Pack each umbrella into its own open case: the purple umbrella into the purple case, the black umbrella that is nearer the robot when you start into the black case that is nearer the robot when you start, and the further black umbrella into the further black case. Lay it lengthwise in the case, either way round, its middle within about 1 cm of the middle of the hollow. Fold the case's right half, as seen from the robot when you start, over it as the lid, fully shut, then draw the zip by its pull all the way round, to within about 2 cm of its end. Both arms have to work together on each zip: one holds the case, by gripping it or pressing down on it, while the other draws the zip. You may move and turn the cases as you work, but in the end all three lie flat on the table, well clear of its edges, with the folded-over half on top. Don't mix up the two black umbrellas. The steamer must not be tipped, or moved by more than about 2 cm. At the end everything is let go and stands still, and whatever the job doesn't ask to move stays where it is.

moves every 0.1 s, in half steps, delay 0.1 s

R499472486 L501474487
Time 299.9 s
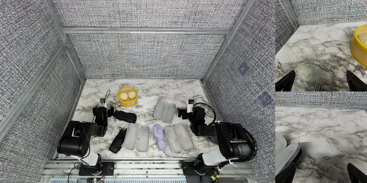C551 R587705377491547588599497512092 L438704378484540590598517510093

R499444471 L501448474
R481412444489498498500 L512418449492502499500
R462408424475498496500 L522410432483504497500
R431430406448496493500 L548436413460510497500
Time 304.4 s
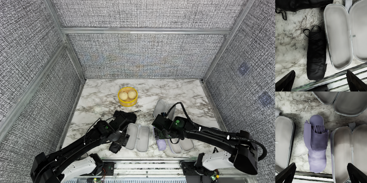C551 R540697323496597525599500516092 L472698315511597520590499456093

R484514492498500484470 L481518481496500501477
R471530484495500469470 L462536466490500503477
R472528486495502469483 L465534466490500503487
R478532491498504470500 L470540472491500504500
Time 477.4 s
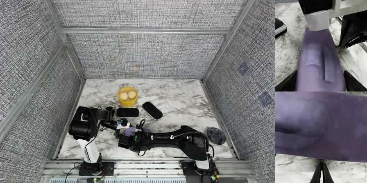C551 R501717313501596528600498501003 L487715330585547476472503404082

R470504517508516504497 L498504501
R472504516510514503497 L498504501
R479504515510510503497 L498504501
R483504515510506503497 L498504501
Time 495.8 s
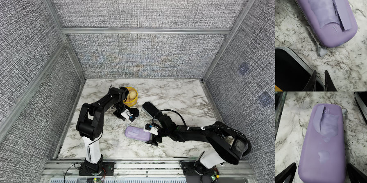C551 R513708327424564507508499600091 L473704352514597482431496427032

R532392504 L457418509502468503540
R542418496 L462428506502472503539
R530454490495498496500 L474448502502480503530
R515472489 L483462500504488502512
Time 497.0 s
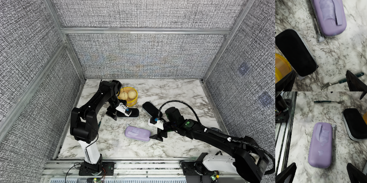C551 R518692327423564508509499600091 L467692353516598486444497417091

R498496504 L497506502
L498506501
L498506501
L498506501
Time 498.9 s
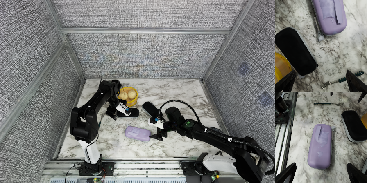C551 R518691327423563508509498600091 L466692353515598485444496417091

done
